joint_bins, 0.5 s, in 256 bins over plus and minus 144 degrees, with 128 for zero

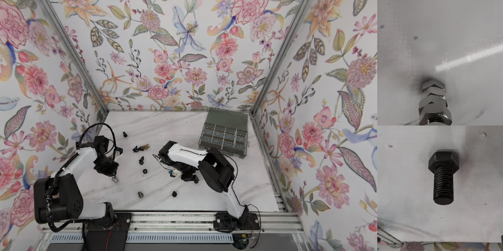R joints 55 120 90 -92 20 -29, 202 -114 95, -2 -60 -80, 100 -3 -1, 55. L joints 9 81 51 -61 0 28, 212 335 81, -1 -1 -100, -33 -94 1, 23. Camera -135 -69 899, 64 0 -77, 0 -100 0

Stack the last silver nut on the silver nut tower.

128 128 128 128 128 128 151 128 129 126 130 128 129 45
